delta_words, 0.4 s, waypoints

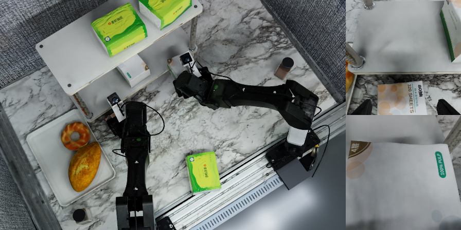R 48 1337 556, -29 69 67, 91 -3 42, 78. L -185 1323 415, -45 65 61, 81 0 59, 69. Camera 1465, 0 96 29, 100 0 0

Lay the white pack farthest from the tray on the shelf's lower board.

R left 20 up 19 away 10 tipaway 2 ccw 10 tipleft 3 close 11 L right 2 up 2 away 2 tipaway 0 close 1
